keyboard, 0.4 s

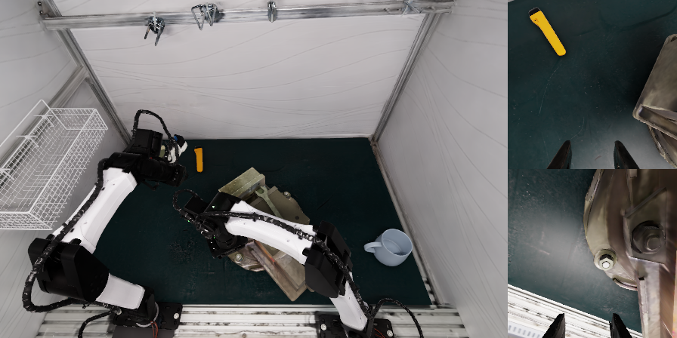R -106 738 291, -3 100 4, 90 1 43, 37. L -269 651 514, 23 83 51, 91 0 -41, 36. Camera 870, -3 78 63, 100 4 0

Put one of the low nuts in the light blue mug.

R> d7 f30 w3 k2 e1 l1 x1
